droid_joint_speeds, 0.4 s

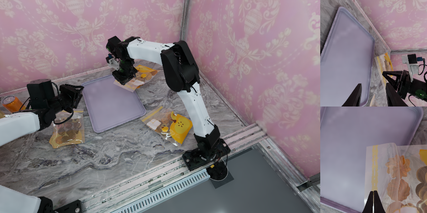R joints 24 123 109 -56 -1 -1, 449 -92 120, 29 16 -94, 44 -90 -2, 3. L joints -21 89 50 13 16 -65, 407 102 175, 71 -56 -44, 15 -49 86, 36. Camera -200 -9 712, 58 -25 -78, -40 -92 -1

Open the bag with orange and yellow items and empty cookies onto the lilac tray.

[0.02, 0.08, 0.15, -0.08, -0.07, -0.11, 1.00, -0.06, 1.08, 0.17, 1.30, 0.37, -0.70, 0.63]
